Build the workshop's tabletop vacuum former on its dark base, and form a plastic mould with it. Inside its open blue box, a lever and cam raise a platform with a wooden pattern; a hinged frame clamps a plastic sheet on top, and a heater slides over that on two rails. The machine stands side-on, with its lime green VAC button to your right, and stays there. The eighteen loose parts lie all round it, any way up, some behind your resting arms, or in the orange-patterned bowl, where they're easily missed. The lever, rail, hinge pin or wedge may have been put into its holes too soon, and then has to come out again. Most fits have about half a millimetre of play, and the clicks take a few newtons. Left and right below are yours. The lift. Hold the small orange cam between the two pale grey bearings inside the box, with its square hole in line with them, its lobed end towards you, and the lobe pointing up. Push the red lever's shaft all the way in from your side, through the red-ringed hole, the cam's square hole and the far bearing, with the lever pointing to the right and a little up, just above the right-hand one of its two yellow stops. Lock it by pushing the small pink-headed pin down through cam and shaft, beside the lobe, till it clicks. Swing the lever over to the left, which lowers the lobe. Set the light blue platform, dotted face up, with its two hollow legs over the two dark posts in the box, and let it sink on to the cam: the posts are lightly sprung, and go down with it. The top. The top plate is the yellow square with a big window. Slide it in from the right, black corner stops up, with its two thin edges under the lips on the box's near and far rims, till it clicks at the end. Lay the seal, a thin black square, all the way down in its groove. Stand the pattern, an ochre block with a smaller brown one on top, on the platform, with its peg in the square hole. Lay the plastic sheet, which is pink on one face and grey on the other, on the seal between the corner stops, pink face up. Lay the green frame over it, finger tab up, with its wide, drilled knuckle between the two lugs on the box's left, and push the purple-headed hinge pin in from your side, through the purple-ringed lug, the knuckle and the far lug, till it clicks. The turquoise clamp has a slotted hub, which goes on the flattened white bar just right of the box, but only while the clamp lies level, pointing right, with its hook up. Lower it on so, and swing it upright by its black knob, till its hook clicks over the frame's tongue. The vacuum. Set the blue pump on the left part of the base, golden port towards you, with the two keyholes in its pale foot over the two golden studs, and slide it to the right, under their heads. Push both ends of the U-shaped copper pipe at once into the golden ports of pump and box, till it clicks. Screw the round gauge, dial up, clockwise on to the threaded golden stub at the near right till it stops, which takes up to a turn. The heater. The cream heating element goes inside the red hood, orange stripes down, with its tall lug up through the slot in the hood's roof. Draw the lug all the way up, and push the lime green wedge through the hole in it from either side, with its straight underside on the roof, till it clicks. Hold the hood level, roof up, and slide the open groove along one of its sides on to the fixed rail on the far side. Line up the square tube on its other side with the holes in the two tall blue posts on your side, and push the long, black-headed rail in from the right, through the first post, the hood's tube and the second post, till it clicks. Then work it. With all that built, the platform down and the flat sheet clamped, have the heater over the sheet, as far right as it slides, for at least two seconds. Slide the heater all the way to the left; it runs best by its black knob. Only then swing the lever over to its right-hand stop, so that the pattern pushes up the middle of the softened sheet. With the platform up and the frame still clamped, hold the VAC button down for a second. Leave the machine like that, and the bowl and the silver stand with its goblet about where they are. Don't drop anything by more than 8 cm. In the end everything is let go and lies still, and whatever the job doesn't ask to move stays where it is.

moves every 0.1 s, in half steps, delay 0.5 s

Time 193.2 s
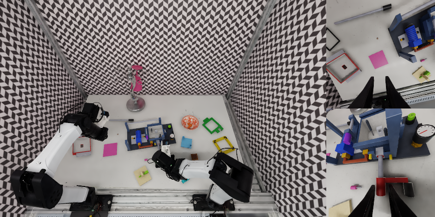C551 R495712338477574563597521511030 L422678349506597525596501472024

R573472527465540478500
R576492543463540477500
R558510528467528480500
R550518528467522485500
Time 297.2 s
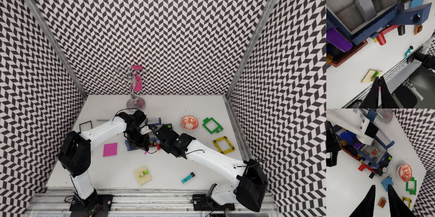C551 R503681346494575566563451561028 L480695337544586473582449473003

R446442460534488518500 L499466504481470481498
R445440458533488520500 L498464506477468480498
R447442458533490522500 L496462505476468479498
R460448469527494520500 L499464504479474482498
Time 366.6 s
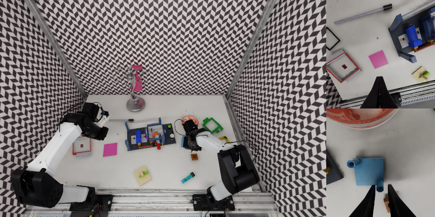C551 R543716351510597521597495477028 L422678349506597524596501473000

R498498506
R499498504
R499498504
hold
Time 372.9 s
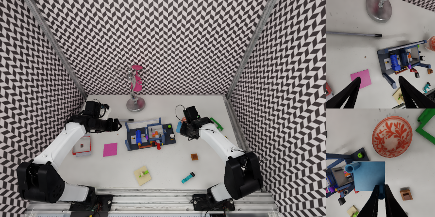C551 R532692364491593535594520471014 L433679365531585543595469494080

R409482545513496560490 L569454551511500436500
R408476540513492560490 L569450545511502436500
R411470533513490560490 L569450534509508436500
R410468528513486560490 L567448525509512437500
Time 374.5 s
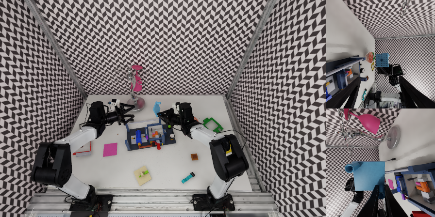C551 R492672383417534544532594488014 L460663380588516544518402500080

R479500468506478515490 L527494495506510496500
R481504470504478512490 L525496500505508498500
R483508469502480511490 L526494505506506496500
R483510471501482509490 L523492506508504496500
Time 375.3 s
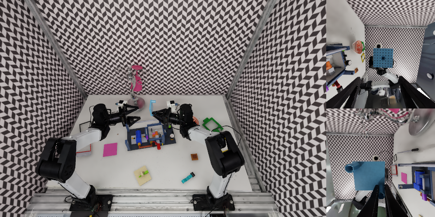C551 R485662377405512528512599499014 L468660374596503527503400502080

R492522487499492502490 L508484509510500497500
R492524487499492502490 L508486509510500497500
R491520489499494502490 L506488508509500499500
R494510492 L504492506
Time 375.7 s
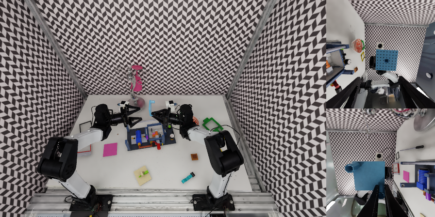C551 R484661376403509525509600500014 L470660373597503526502400503080

R498498495 L501496503
R500494500
hold
hold
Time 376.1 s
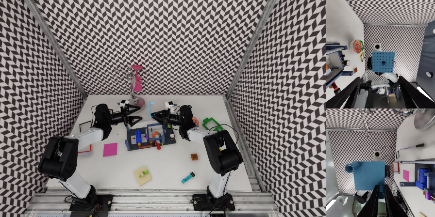C551 R484663375403508523508600499014 L471659374597502526501400501080

hold
hold
L510502501
L518502502500496500500
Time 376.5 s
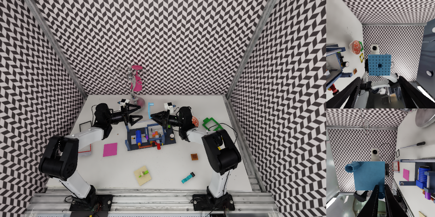C551 R483663374402507521507600500014 L471658375597501526501400499080

L527500503502494501500
L528500505502492501500
L523500508502490501500
L520500509502490501500
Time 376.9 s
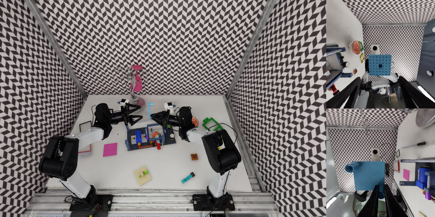C551 R483663374402507521507600501014 L471658375597501526501400498080

L516500510502490501500
L513500511502492501500
L511498510
L511498510
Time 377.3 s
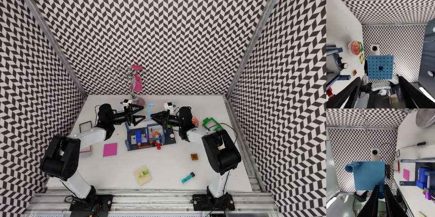C551 R483663374402507521507600501014 L476658374596501527502400498080

L512498508
L508500507
L503500503
hold
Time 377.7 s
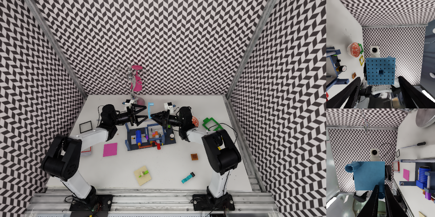C551 R483663374402507521507600501014 L479658375595501531502400497080

hold
hold
hold
L504502501
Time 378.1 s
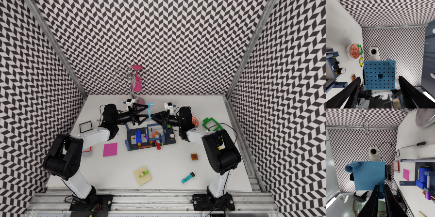C551 R483663374402507521507600500014 L480658376595501532502400496080

L508502503498502499500
L511502504
L514504503499502497500
L510504501
L504502499
hold
L500494500
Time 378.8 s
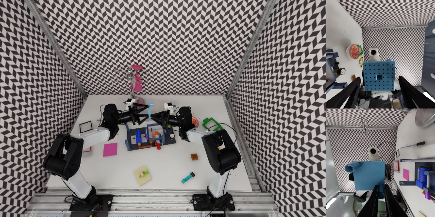C551 R483663374403507521507600500014 L481658377595501532502400496080

hold
hold
hold
L500500500498500499494
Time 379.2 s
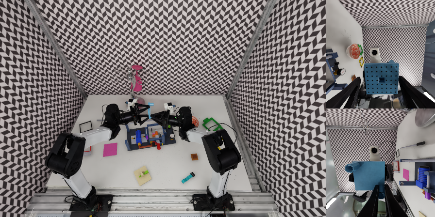C551 R483663374403507521507600500014 L482659377595501531502400496080

L500500500498500499494
hold
hold
hold
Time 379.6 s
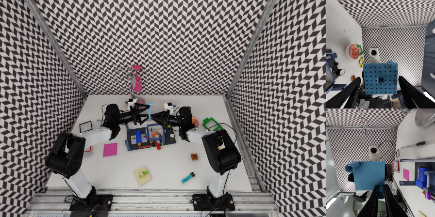C551 R483663374403507521507600500014 L482659377595500531502400496080

hold
L500502500500500500493
L500502500500500500493
hold
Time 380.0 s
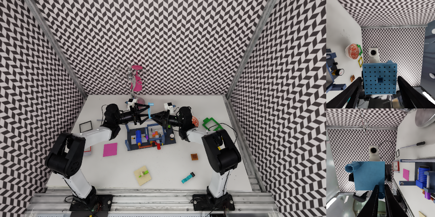C551 R483663374403507521507600500014 L482658377595500531501400497075

hold
hold
hold
L500502500500500500494
L500502500500500500494
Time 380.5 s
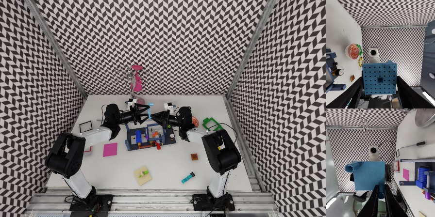C551 R483663374403507521507600500014 L482658377595500531501400496069

hold
hold
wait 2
L500502500500502500489
L501502498500502500489
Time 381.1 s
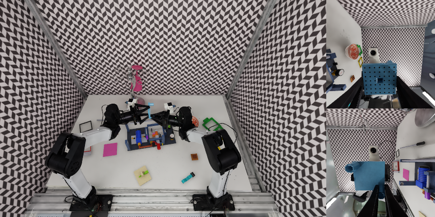C551 R483663374403507521508600500014 L482658377595500531501400496065

L501500498500502500490
hold
hold
hold
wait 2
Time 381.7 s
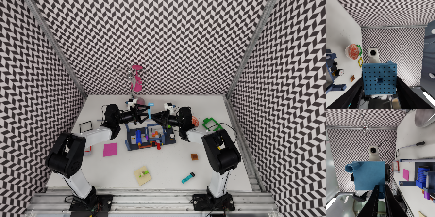C551 R483664374403508521508600500014 L482659377595500531501400496065

hold
R501498498500500500514
R501498498500500500512
R501498498500500500510
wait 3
R525498496
R543498491
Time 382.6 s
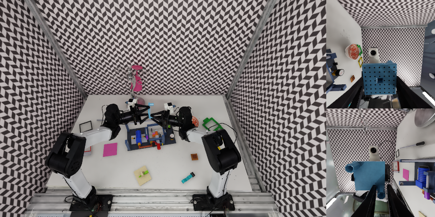C551 R483664374403508521508600500025 L482659377595500531501400496065

R555498487
R544496483
R532494479
R527496477
R529498478
R528496480
R525496481
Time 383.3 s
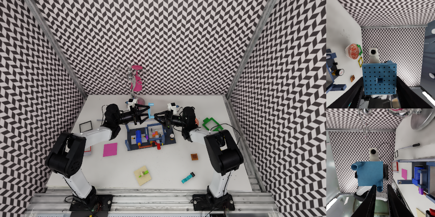C551 R489664374403508523508600499025 L482659377595500531501400496065

R521496482
R521498482
R520498484
R516498484
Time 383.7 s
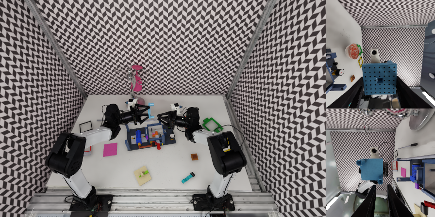C551 R493664373403508522508600499025 L482659377595500531501400497064

R509496486
R505498487
R505498487
R505498487
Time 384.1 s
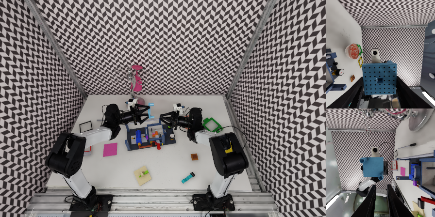C551 R496664372403508522508600499025 L482659377595500531501400497065

R505498487
R503498491
R503498497
hold
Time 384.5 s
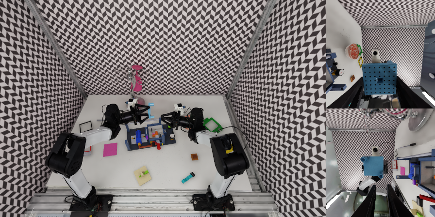C551 R497663372403507522508600500025 L482659377595500531501400497064

hold
hold
hold
hold
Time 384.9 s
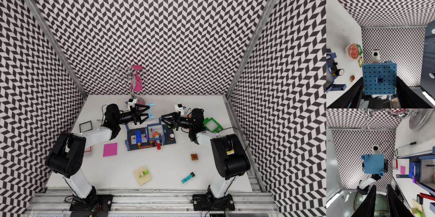C551 R497663370402507521507600500025 L482659377595500531501400497064

R509506522504514489500 L512510489508496513490
R519510543509526480500 L527522477517492525490
R531516557512534470500 L537530466526490536490
R537520565513538462500 L537530460530490542490
R543528561513536456500 L526540479531490546490
R547538554511534451500 L518552498529490550490
R552544541507530448500 L516552522529492552490
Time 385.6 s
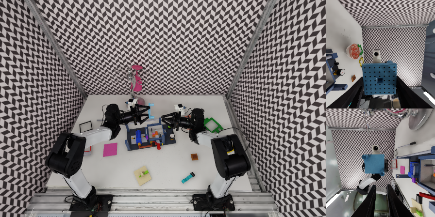C551 R498664371403509522509600500025 L483660377595502531504400495064

R554546533504528444500 L517542536529496552490
R559546520503522442500 L518542540529502552490
R561542513504518440500 L517558537524504555490
R565542501501514437500 L514570528519508557490
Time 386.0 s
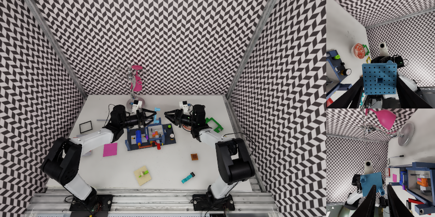C551 R503665379410521539524597504025 L490662371594514532521404481064

R564540492499510436500 L512570521519512557490
R565538482497504435500 L507564515519514557490
R568538475495500435500 L505560510519516555490
R571536465490496435500 L501560504517520555490
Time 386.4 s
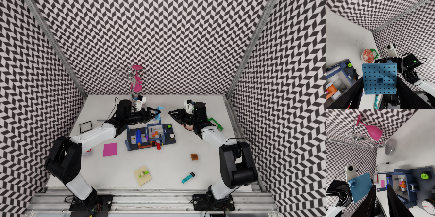C551 R511670383423539551547588503025 L494662376589528537541416465064

R572534457488494437500 L500562500515522556490
R571530448485490438500 L496560494513524555490
R571526442485488438500 L493560489513526555490
R571520435483484439500 L491558484511530554490
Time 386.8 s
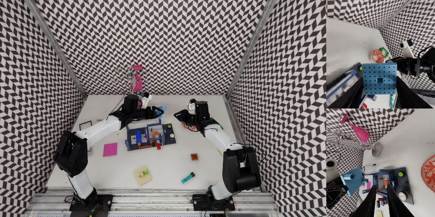C551 R520675382440558555570572501025 L497667381582544536557433453064

R570518431480482440500 L487558483509532554490
R572512425478478442500 L484556478508534551490
R571510421475476443500 L480556472508534551490
R572506415473474444500 L479554468506536551490
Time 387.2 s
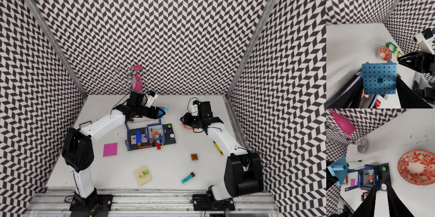C551 R529680377457574551587549501025 L498670383574558534564453440064

R569502409470472445500 L477552467504538550490
R565498410471472450500 L476548464502540549490
R560496413471472456500 L471548462500540549490
R544496435477480469500 L468548457498542548490
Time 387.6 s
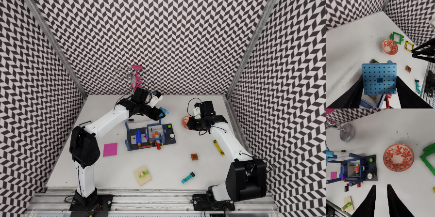C551 R539682369475586544597525506025 L498672383565570529562472427064

R528498455482486479500 L465546454498542548490
R516498472487492487500 L464546452496544547490
R509498480490494492500 L462546449495546547490
R507496486492496493500 L464564452492542542490
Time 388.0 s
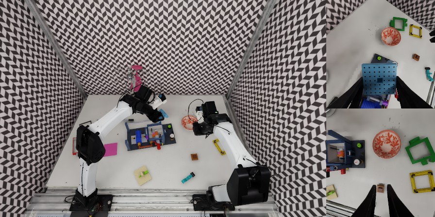C551 R547682358491594533599503516025 L497674380555580523551489415064

R506496487493498496500 L466578457490534537490
R503496491493498496500 L471580462490526530490
R503502492494500498500 L477580469490516524490
R501504496 L483576475490510518490
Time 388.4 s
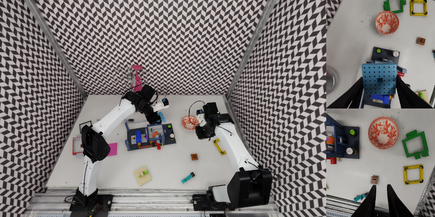C551 R551683352498596528597496522025 L495676376544589516534501406064

R499506497 L489564482492504512490
R498506499 L495548490495502509490
R499504502 L497540490496500505490
R499504502 L497534490496500505490
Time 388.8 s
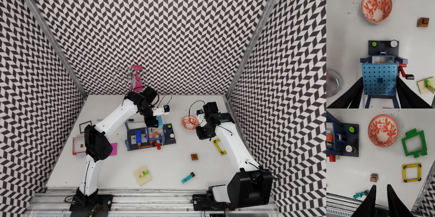C551 R552682351500597526597494523025 L492682373534593510517504402064

R499504502 L494536487496500507490
L496528488496500507490
L493528489496498507490
L489528490496498507490
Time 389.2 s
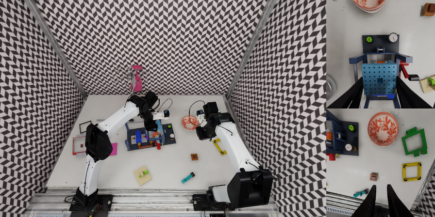C551 R552682350500597525597494523025 L491689371531595507514503401064

L487528487494498506490
L487524487494498506490
L489518488494498506490
L489518488494498506490
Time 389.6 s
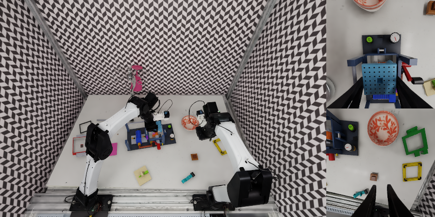C551 R552682350500597524597494523025 L491691372531595508514503401064

L489518488494498506490
L489518488494498506490
L489516488494498506490
L491514490496498505490
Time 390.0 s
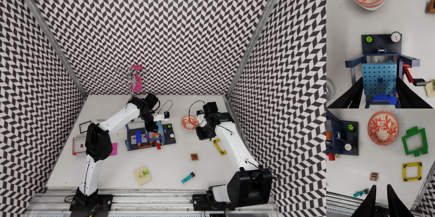C551 R552682350500597524597494523025 L491692372531595508514503401064

L492508493
L496504494
L499496497
L500494500
L501494498
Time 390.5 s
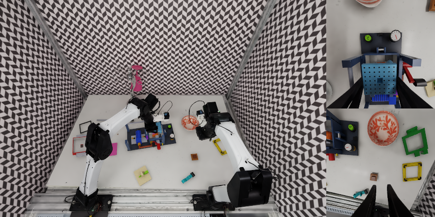C551 R552682350500597524597494523025 L490694371530595507514502401064

L501494498
L501494498
L501494498
L501494498
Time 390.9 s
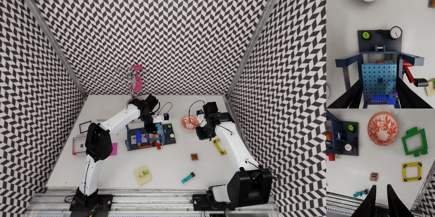C551 R552682351500597524597494523025 L490695371528596505514501401064

L501494498
L501494498
L501496498
L500496500
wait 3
L505500498
